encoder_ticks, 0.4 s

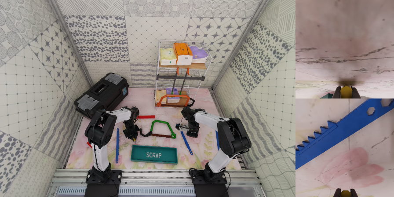R joints 18 99 58 -57 14 -49, 249 -268 39, -7 -27 -96, 92 -39 4, 13. L joints -25 110 65 -58 15 -52, 226 148 18, -32 -17 -93, 48 -88 -1, 14. Camera -119 62 894, 63 -1 -78, 0 -100 1
2249,3175,2704,1402,2211,1492,13,1765,3299,2785,1393,2221,1457,14

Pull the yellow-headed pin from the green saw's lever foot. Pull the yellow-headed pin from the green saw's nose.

2240,3216,2705,1386,2251,1470,0,1765,3299,2784,1394,2226,1458,0
